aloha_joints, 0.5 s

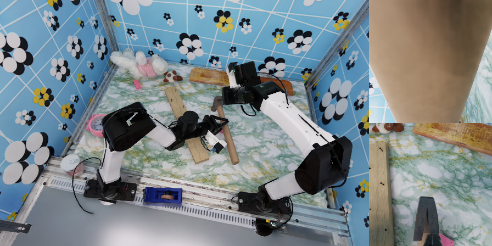R joints 27 83 75 -41 4 10, 361 -134 227, 62 22 -76, 28 -96 -6, 1. L joints -53 113 48 58 11 93, 280 -133 138, 41 -90 -14, -4 13 -99, 35. Camera -193 13 851, 54 2 -84, 8 -100 2
[-0.930, 1.965, 0.838, 1.005, 0.199, 1.631, 0.39, 0.479, 1.455, 1.307, -0.717, 0.077, 0.179, 0.01]

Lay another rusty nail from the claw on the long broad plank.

[-0.932, 1.969, 0.840, 1.009, 0.222, 1.643, 0.14, 0.481, 1.435, 1.306, -0.730, 0.077, 0.193, 0.00]
